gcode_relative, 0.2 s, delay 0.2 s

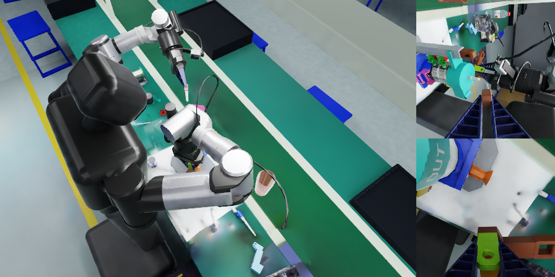R 234 -99 262, 6 -2 -100, 53 -85 5, 24. L 373 153 416, -13 -90 -41, -6 -41 91, 12. Camera 26 -536 1228, 29 45 -84, 83 -55 0

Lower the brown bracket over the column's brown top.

T1 G91 G1 X1.8 Y15.1 Z22.8 A-0.2 B0.3 C7.9 S8.1
T2 G91 G1 X-0.5 Y-0.2 Z-0.6 A0.0 B0.0 C0.0 S0.0
